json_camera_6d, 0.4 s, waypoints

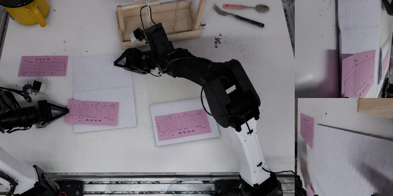R -89 -118 917, -84 8 54, 54 14 83, 49. L -279 45 871, 82 -11 56, 50 -35 -80, 2. Camera 852, -1 -35 -94
{"right": {"position": [-0.089, -0.118, 0.917], "rotation": [0.007, -0.987, 0.163, 0.542, 0.141, 0.828], "gripper": 0.049}, "left": {"position": [-0.279, 0.045, 0.871], "rotation": [-0.285, -0.931, 0.227, 0.498, -0.346, -0.795], "gripper": 0.002}}

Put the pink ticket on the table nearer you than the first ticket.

{"right": {"position": [-0.079, -0.100, 0.938], "rotation": [0.018, -0.974, 0.227, 0.601, 0.192, 0.776], "gripper": 0.050}, "left": {"position": [-0.279, 0.039, 0.857], "rotation": [-0.302, -0.923, 0.240, 0.462, -0.362, -0.810], "gripper": 0.000}}
